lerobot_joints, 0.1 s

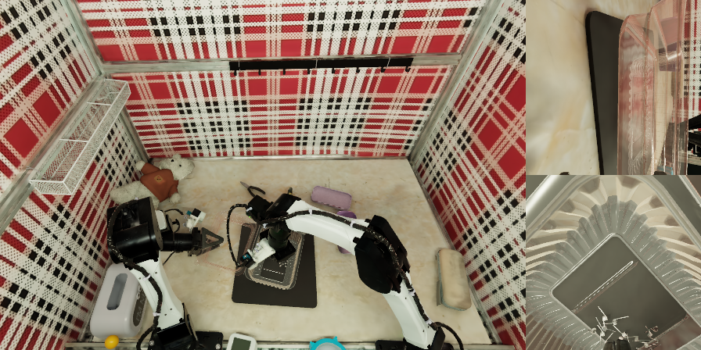R joints 55 129 109 -69 -6 -70, 238 68 74, -8 8 -99, 82 57 -2, 3. L joints 23 116 54 -47 65 31, 295 261 49, 21 -90 -39, -9 -41 91, 48. Camera -148 64 899, 66 5 -75, 5 -100 -3
{"right_j1.pos": 54.5, "right_j2.pos": 128.7, "right_j3.pos": 109.0, "right_j4.pos": -68.9, "right_j5.pos": -6.1, "right_j6.pos": -69.8, "right_grip.pos": 3, "left_j1.pos": 22.7, "left_j2.pos": 115.7, "left_j3.pos": 54.0, "left_j4.pos": -47.1, "left_j5.pos": 65.1, "left_j6.pos": 31.0, "left_grip.pos": 50}

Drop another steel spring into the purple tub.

{"right_j1.pos": 50.6, "right_j2.pos": 122.7, "right_j3.pos": 108.6, "right_j4.pos": -73.0, "right_j5.pos": -6.5, "right_j6.pos": -63.0, "right_grip.pos": 1, "left_j1.pos": 22.7, "left_j2.pos": 115.7, "left_j3.pos": 54.0, "left_j4.pos": -47.1, "left_j5.pos": 65.1, "left_j6.pos": 31.0, "left_grip.pos": 51}
